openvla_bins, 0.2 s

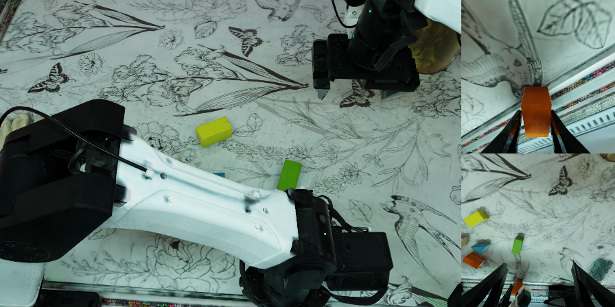R 177 -91 678, 0 40 92, 100 2 -1, 89. L 67 218 665, -2 55 83, 76 55 -35, 41. Camera 701, 1 -55 -83

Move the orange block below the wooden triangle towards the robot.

128 128 128 128 128 128 236 128 128 128 128 128 127 0
